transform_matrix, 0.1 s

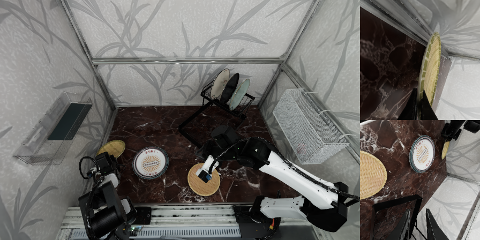R 187 -22 272, 30 60 -74, 31 67 67, 24. L 271 459 50, 68 38 -63, 55 30 78, 5. Camera -120 65 883, 64 0 -77, -1 -100 0
right matrix: -0.901 0.310 0.303 0.187 0.433 0.670 0.603 -0.022 -0.017 0.674 -0.738 0.272; gripper: 0.024
left matrix: -0.478 0.554 0.682 0.271 0.878 0.295 0.376 0.459 0.007 0.778 -0.628 0.050; gripper: 0.005

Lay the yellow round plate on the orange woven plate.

right matrix: -0.893 0.336 0.298 0.178 0.449 0.688 0.569 -0.047 -0.014 0.643 -0.766 0.284; gripper: 0.025
left matrix: -0.490 0.439 0.753 0.280 0.872 0.248 0.423 0.459 -0.001 0.863 -0.505 0.087; gripper: 0.000
